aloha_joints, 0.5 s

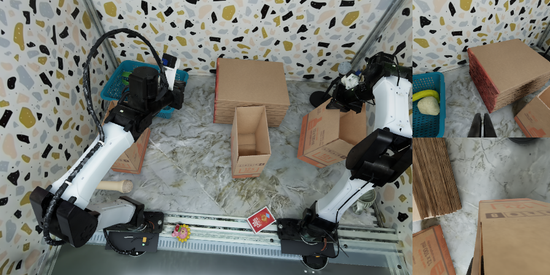R joints -18 109 110 -78 -19 1, 396 -386 219, 33 23 -92, -26 -91 -32, 3. L joints -21 69 67 -19 7 -2, 361 147 335, 82 -44 -35, -45 -89 8, 0. Camera -146 49 859, 52 2 -86, 5 -100 1
[-0.362, 1.212, 1.166, -0.334, 0.121, -0.038, 0.00, -0.309, 1.895, 1.920, -1.361, -0.324, 0.023, 0.03]

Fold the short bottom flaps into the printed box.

[-0.369, 1.199, 1.166, -0.263, 0.065, 0.017, 0.00, -0.221, 2.040, 2.039, -1.381, -0.137, -0.223, 0.00]
